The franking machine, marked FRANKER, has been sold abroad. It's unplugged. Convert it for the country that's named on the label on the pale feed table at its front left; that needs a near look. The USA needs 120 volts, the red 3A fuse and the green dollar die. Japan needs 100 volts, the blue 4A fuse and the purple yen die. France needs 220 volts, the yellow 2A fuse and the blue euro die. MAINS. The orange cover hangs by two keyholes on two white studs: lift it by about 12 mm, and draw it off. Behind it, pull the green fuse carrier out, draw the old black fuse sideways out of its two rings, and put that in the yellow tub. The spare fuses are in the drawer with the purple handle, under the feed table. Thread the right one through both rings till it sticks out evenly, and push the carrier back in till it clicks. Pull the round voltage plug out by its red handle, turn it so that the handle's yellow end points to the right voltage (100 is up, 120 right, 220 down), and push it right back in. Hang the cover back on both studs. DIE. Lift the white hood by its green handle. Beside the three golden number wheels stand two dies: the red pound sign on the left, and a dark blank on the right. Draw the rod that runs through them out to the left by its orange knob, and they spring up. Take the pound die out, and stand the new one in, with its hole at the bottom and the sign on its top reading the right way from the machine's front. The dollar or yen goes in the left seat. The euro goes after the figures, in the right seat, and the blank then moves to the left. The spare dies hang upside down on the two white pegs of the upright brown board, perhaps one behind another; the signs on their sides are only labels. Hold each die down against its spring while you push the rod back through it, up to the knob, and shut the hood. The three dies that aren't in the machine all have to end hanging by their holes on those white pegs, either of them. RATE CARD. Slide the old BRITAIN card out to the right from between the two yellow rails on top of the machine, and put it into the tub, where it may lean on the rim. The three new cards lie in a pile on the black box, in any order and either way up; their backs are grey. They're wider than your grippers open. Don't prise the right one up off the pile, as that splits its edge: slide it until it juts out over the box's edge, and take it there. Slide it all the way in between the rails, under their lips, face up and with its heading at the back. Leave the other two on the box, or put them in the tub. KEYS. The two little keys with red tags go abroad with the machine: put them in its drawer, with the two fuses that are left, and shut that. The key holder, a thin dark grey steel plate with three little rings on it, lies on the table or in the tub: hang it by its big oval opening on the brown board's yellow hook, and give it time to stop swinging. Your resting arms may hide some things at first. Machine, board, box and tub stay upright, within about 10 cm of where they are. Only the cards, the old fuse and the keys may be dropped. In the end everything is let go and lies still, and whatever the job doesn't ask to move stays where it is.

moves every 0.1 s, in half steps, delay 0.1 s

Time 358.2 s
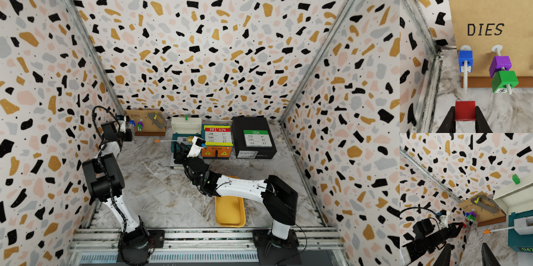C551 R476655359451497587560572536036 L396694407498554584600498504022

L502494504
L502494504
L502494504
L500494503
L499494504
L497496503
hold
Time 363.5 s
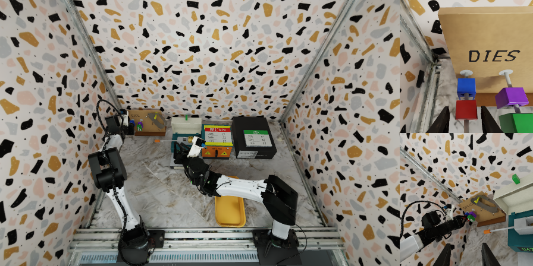C551 R476655359451497587560572536036 L396697418499556583600497503036

L509448423509500502500
L515402434516502506500
L534404461519502506500
L545432476516502506500
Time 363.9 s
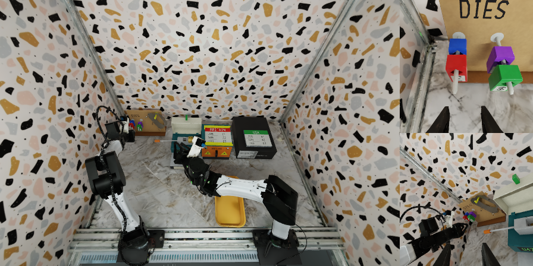C551 R476655359451497587560572536036 L399697407499559581600496505036

L550474482509500502500
L550500485
L537494488
L521476492510496504500
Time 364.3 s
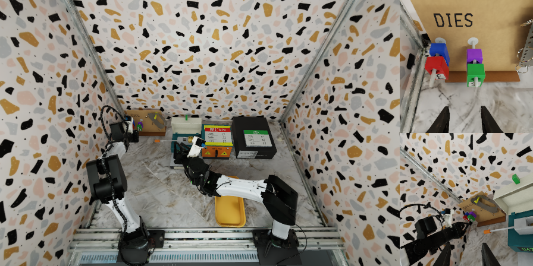C551 R476655359451497587560572536036 L407696405500559581600496503036

L508466499512496505500
L503462505512498505500
L502464510512498505500
L501468514513498503500
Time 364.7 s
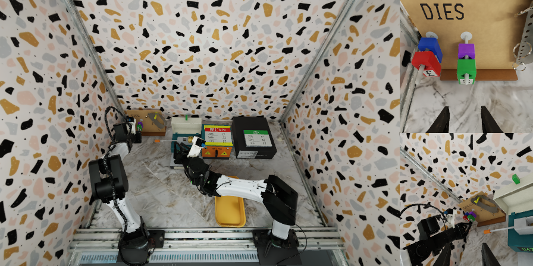C551 R476655359451497587560572536036 L409697405499559581600496504036

L501468520511498502500
L500470521511500502500
L498474517510500504500
L498484511509500502500
